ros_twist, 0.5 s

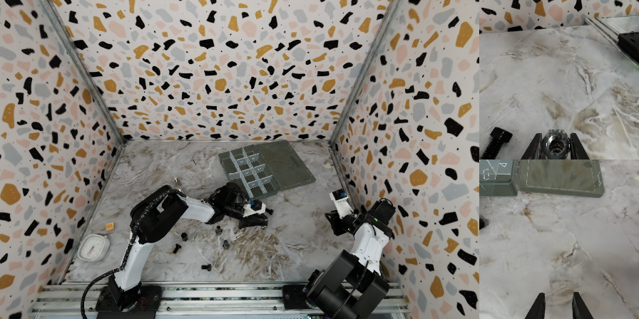R 246 -397 123, 68 24 -69, 33 -94 0, 25. L 252 -155 61, -19 -92 -34, -98 20 0, 24. Camera -131 -47 883, 65 -2 -76, -1 -100 1

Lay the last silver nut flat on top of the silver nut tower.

right_twist: {linear: {x: 0.000, y: 0.000, z: 0.000}, angular: {x: 0.00, y: 0.00, z: 0.00}}
right_gripper: {position: 0.025}
left_twist: {linear: {x: 0.003, y: 0.002, z: -0.025}, angular: {x: 0.00, y: 0.00, z: 0.00}}
left_gripper: {position: 0.000}
